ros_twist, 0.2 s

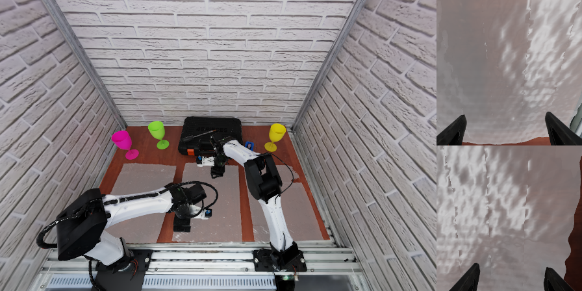R 400 -39 17, -3 31 -95, 100 -1 -4, 67. L 154 79 29, 0 -1 -100, -100 1 0, 89. Camera -52 -54 805, 63 -1 -78, 0 -100 1

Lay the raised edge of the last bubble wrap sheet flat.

right_twist: {linear: {x: -0.002, y: -0.004, z: 0.050}, angular: {x: 0.04, y: -0.08, z: 0.00}}
right_gripper: {position: 0.067}
left_twist: {linear: {x: 0.052, y: 0.207, z: 0.066}, angular: {x: -0.10, y: 0.07, z: -0.53}}
left_gripper: {position: 0.090}
